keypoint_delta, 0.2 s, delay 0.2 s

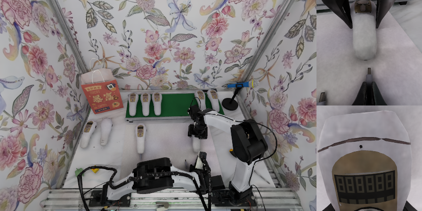R 226 849 462, 2 100 6, 98 -1 -19, 63. L 215 858 313, 14 51 85, 99 1 -17, 9. Camera 875, -1 76 64, 100 1 0

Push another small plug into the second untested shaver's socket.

R500500500529500494471500505 L503499505489494506507495502
